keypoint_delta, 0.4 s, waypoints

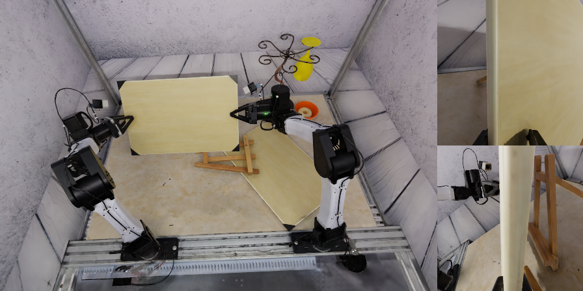R 43 666 593, -99 10 5, 10 58 81, 10. L -374 679 590, 69 13 71, 67 -47 -57, 29. Camera 891, -2 83 55, 100 2 0

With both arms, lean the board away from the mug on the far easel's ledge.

R479493554500502513499488498 L477492555496479502504469501
